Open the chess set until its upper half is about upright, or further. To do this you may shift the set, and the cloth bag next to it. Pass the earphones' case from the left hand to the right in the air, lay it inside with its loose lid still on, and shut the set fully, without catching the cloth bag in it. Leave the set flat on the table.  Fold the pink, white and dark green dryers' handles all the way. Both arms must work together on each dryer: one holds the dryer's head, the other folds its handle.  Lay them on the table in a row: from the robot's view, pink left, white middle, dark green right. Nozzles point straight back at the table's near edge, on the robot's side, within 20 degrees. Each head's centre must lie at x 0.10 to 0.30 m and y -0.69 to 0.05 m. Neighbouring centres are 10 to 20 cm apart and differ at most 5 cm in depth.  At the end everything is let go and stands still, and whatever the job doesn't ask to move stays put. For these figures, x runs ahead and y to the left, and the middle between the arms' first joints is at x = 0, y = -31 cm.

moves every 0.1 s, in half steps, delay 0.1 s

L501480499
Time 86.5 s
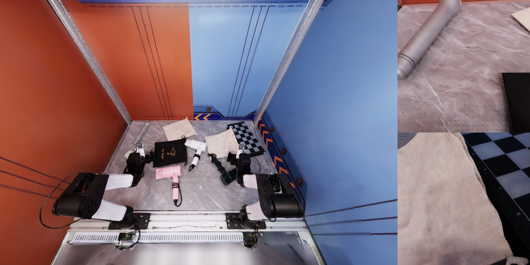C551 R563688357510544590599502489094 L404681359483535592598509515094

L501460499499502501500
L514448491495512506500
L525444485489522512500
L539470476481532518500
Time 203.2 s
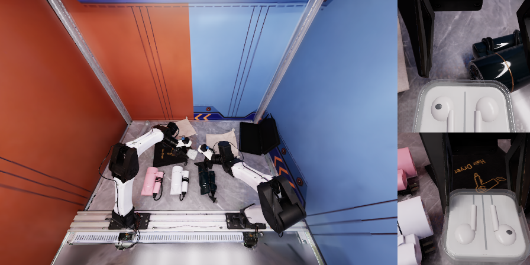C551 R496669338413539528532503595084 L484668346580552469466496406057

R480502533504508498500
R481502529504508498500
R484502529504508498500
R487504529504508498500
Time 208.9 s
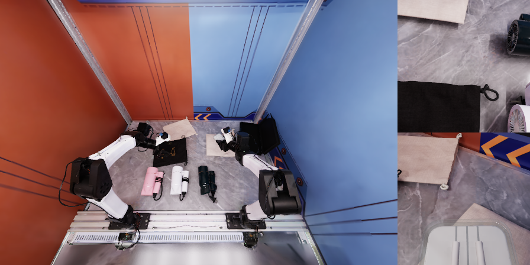C551 R535666373449540576583501556057 L453662351581558510517493402084

R584506554500532500490 L451492520502458507500
R587506554500534500490 L450490521503458506500
R586506551500534500490 L450490521503458506500
R586506551500534500490 L447494519502458504500
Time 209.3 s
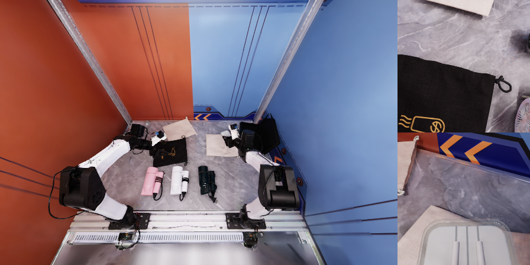C551 R548666380462541583591501541057 L446661352576560523534493406084

R589504548500534500490 L447492519502458504500
R592504548500534500490 L447492519503458506500
R592506545500534500490 L448492520503458506500
R592512542500534500490 L451492520503460506500
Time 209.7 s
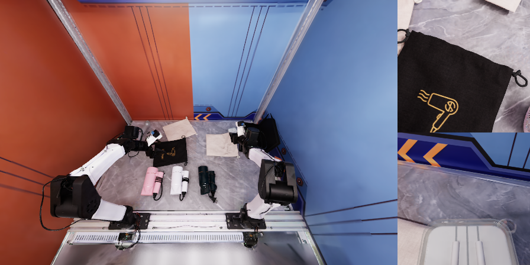C551 R561666387476541588597500526057 L440660353569563536550493414084

R593520541500532500490 L452492518504462504500
R592524540500532500490 L454494517504464504500
R592532537500532500490 L461496515504470504500
R589538534501532499490 L467494515506474503500
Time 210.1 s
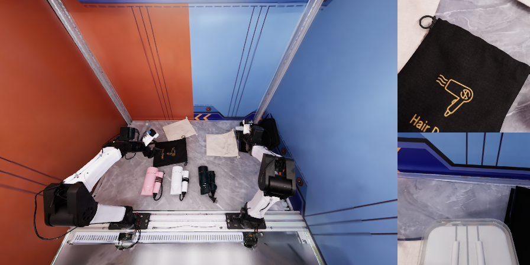C551 R574668392491541591600501510057 L434659353562565545563494423084

R586544531503530500490 L472496515506478503500
R586548531503530500490 L476496513504482501500
R587548530504530498490 L482496513506486500500
R587546530504530498490 L485494510507490501500
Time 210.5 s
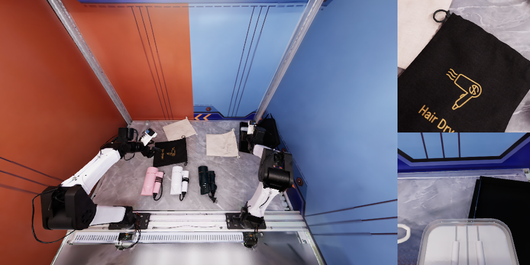C551 R586676396503542591600501496057 L432659354558566549568494427084

R581552527504528498490 L488494510507492501500
R576556525504526498490 L488494510507492501500
R564554519504522498490 L488494510507492501500
R543554513504516498490 L490496507507494501500
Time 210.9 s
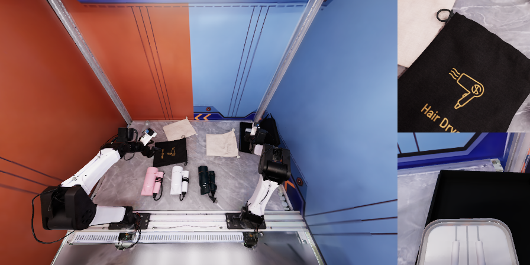C551 R597684399515543589599501483057 L431659354556566550570495428084

R526548511506510497490 L495496506506496500500
R516542509506506497490 L497498506
R512538508504504498490 L499498504
R510536504
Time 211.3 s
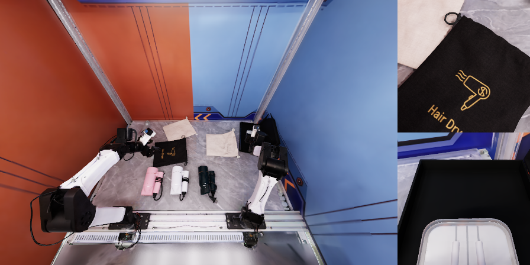C551 R601691400519542589598500479057 L430658355555564553571497430084

R509534503
R507534501
R508536500
R507534498
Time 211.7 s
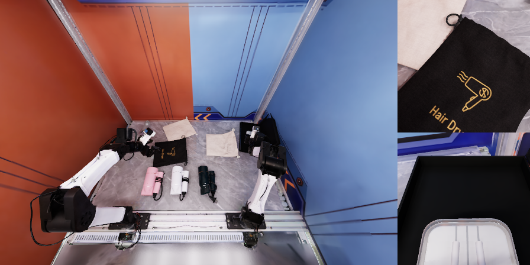C551 R601693401519540589598500479057 L430658355555564554571497430084

R507534498
R506536497
R506534497
R507532496
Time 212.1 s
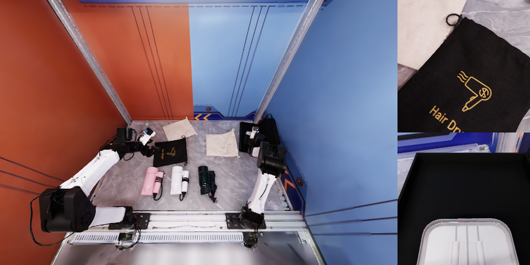C551 R601695401519540590598500479057 L430658355555564554571497430084

R507528496
R506526497
R505526494
R505526494
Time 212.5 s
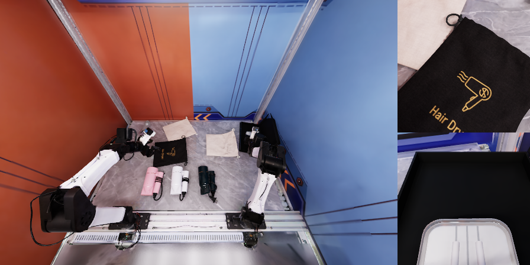C551 R601695401519539590598500479057 L430658355555564554571497430084

R505524494
R504516496
R503508497
hold
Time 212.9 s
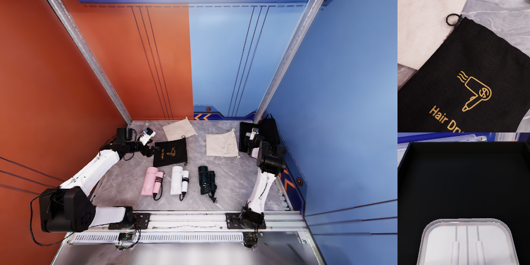C551 R602698401520541589598500478057 L430658355555564554571497430084

hold
R499504499
R497504497
R497504497
R499504499
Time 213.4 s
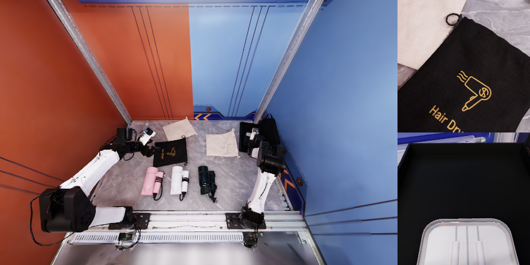C551 R602698401520540589597500478057 L430658355555564553571497430084

hold
hold
hold
R500500500500500500519
R500500500500500500519
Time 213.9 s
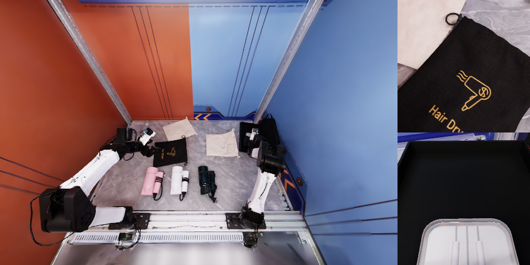C551 R602699401520540589597500478059 L430658355555564553571497430084

R500500500500500500514
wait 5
R496480496
R491460492
R485432475501498499500
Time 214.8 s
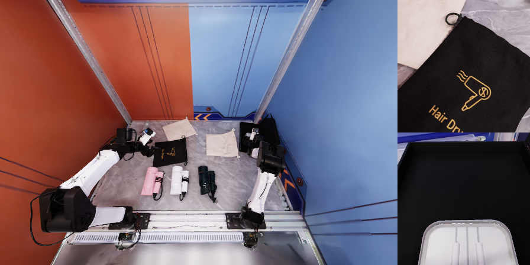C551 R602699401520541589597500477075 L430658355555564553571497430084

R482400461504498496500
R481392444511494491500
R482406434515492490500
R482434423514488488500
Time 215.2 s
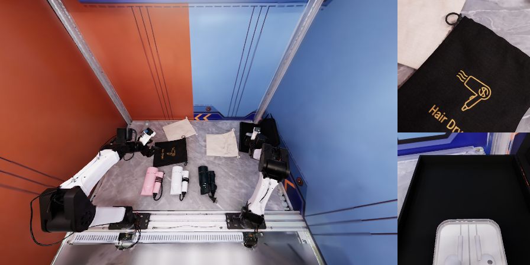C551 R600689394521539590597500478075 L430658355555564553571497430084

R482446420515486487500
R481436424521484484500
R477422429526482481500
R480426457525482482500
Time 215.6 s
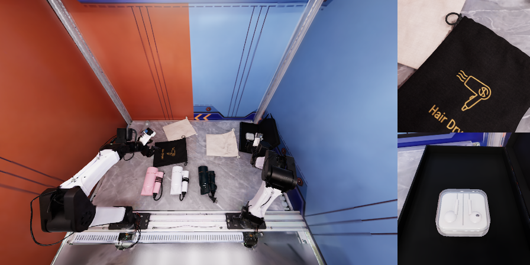C551 R598686379519537591598498480075 L430658355555564553571497430084

R480428454525482482500
R479432447523482481500
R474434426522482482500
R477438448521484484500
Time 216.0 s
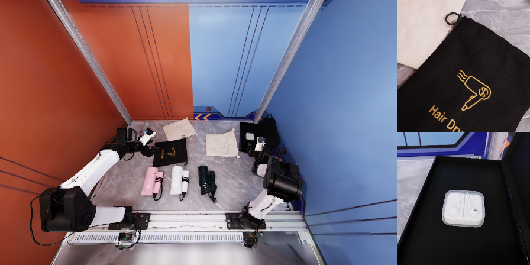C551 R596681369517529594599494484075 L430658355555564553571497430084

R481436450522482485500
R486442442521482487500
R488446425521482487500
R514448439523484499500
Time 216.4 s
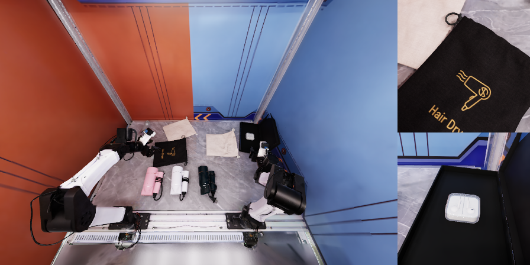C551 R596676358514521597599492487075 L430658355555564553571497430084

R535456456523484511500
R532468478517484514500
R535478486516484521500
R537476496516482524500
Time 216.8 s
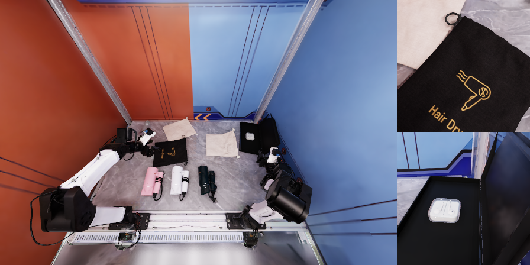C551 R605672350514514598599498487075 L430658355555564553571497430084

R534476499513484521500
R535476498512488519500
R523478499510488518500
R521484501509488517500
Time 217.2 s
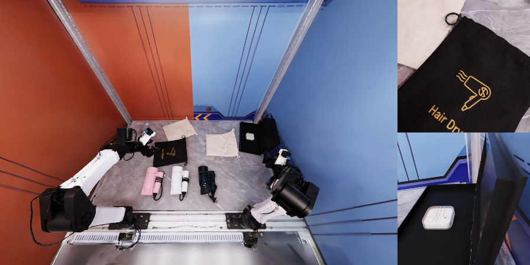C551 R613671349510510599599510489075 L430658355555564553571497430084

R520486499508490515500
R518486498506492511500
R511484500506492508500
R510486501504492507500
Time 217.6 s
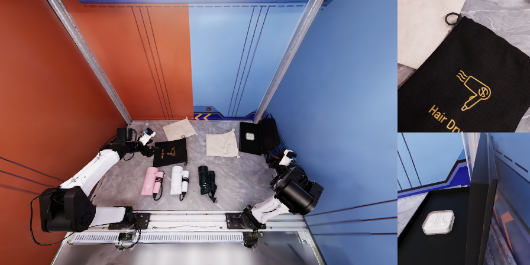C551 R617671348508508599598518490075 L430658355555564553571497430084

R510488501504492507500
R513488501504494507500
R511490500504494507500
R506490503504494504500
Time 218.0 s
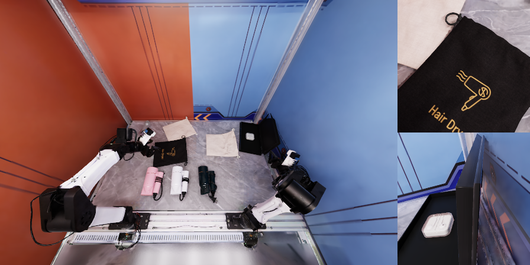C551 R619670347507507600597522491075 L430658355555564553571497430084

R500488503504494501500
R497488503504494498500
R497486503503494497500
R497488503503494497500
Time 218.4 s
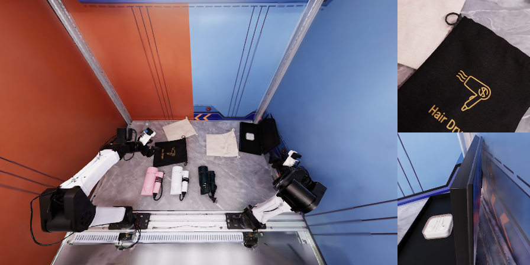C551 R620670347507506600597524492075 L430658355555564553571497430084

R497490503
R499492501
R499494501
hold
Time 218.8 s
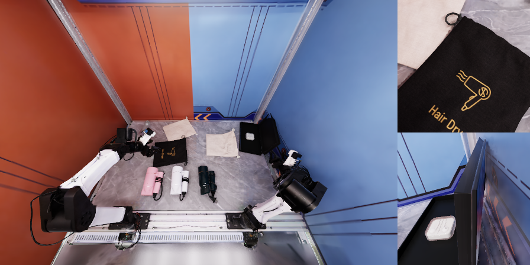C551 R620669348505505600597524494075 L430658355555564553571497430084

hold
hold
hold
R507500507500502500461
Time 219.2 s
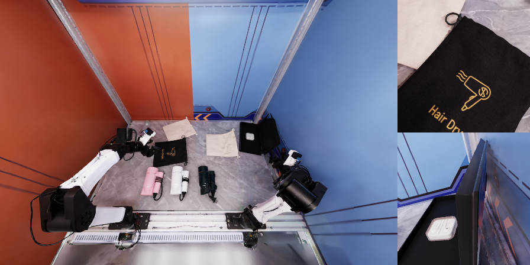C551 R620669348504504600597523495075 L430658355555564553571497430084

R513500515500502500461
R519502526499502501479
R521508530
R512512525496502504500
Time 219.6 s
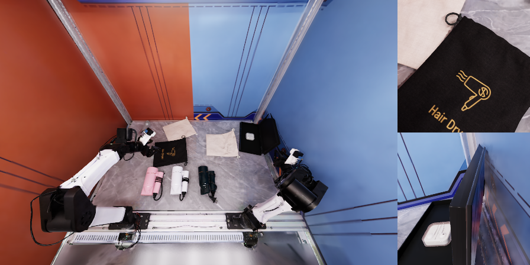C551 R622667350504503600598521495037 L430658355555564553571497430084

R506516525496502504500
R506516522495504506500
R508516524496504504500
R508514521496504504500
